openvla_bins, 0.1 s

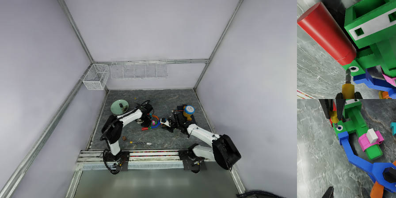R 132 247 833, -73 27 63, 24 -76 60, 28. L 8 249 848, 33 71 63, 37 -71 60, 12. Camera 889, -1 -62 -78

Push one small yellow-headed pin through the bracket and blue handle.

128 128 128 128 128 128 80 128 128 128 128 128 128 0
